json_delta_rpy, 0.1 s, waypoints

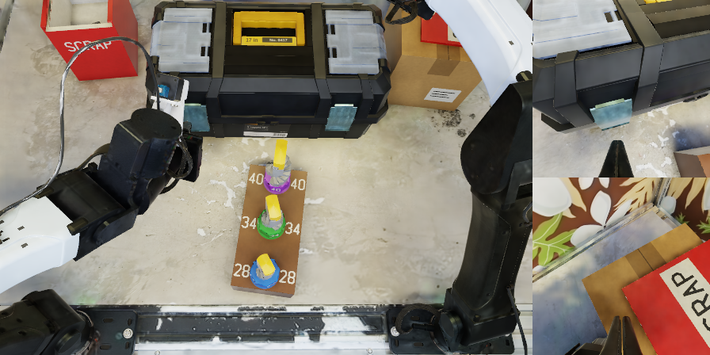R 547 -265 186, 56 -41 -72, -60 -80 0, 0. L 304 123 146, 78 -22 -59, -27 -96 0, 0. Camera 4 9 721, 35 -2 -94, -1 -100 2

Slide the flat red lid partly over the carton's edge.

{"right": {"position": {"x": 1.3, "y": -1.2, "z": -11.5}, "rotation": {"roll": 0.0, "pitch": 0.3, "yaw": 0.2}, "grip": 0.01}, "left": {"position": {"x": 0.3, "y": 0.0, "z": -0.3}, "rotation": {"roll": -0.2, "pitch": -0.1, "yaw": -0.1}}}
